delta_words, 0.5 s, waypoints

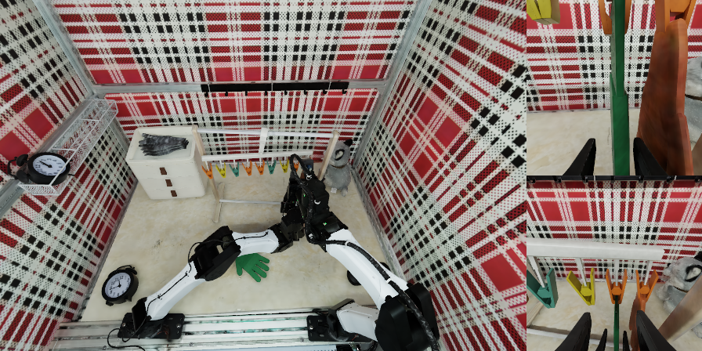R 121 577 521, -9 15 98, 100 1 9, 41. L 119 717 564, 3 -6 100, 100 1 -2, 32. Camera 885, 0 75 67, 100 0 0

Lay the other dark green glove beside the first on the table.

R right 0 tipaway 0 open 1 L down 5 away 4 tipaway 0 open 1
